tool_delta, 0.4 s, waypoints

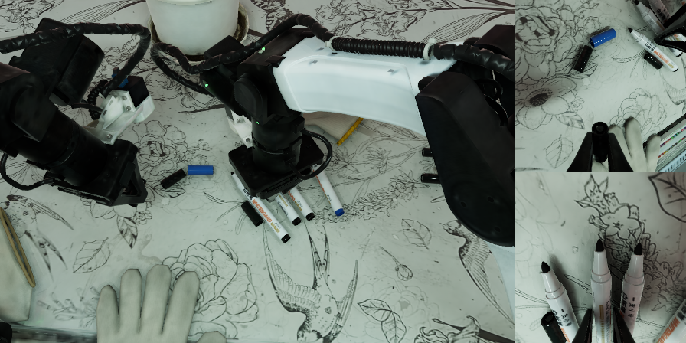R 23 690 377, 1 100 -1, 87 -1 49, 18. L -150 618 335, 41 91 6, 85 -35 -39, 13. Camera 703, 0 86 51, 100 0 0

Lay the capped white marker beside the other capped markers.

R495496509501499498492 L508508504496504492487
